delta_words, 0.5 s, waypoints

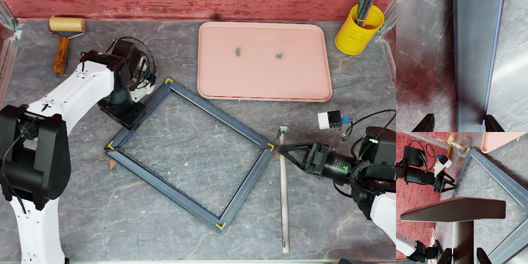R 206 706 263, -84 32 44, 42 89 15, 20. L -172 809 384, 0 100 0, 81 0 -59, 48. Camera 836, 1 92 40, 100 -1 0

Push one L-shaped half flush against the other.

R up 1 tipaway 0 close 20 L right 10 down 6 tipnear 2 open 5
